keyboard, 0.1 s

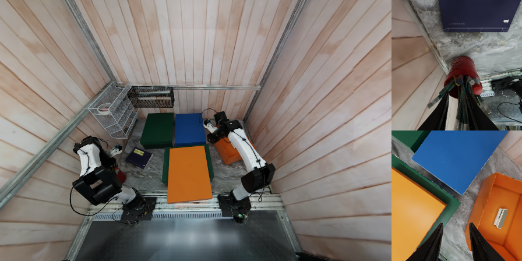R 107 630 456, -30 89 35, 77 0 64, 48. L -547 717 300, -14 99 -2, 92 12 -37, 26. Camera 874, 0 77 64, 100 0 0

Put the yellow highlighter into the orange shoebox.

L> x1
